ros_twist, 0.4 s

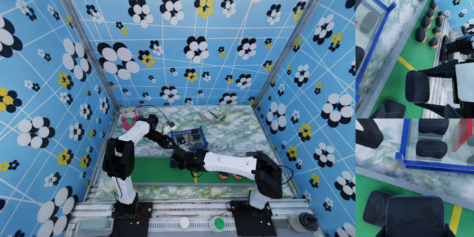R 233 31 109, 52 15 -84, 27 -96 -1, 52. L 290 87 157, -23 -83 -51, -62 -28 74, 65. Camera -112 64 893, 63 0 -77, -1 -100 -1

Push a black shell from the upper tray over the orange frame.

right_twist: {linear: {x: -0.021, y: 0.002, z: -0.059}, angular: {x: -0.12, y: 0.08, z: -0.36}}
right_gripper: {position: 0.038}
left_twist: {linear: {x: -0.034, y: 0.037, z: -0.018}, angular: {x: -0.02, y: -0.34, z: -0.28}}
left_gripper: {position: 0.066}
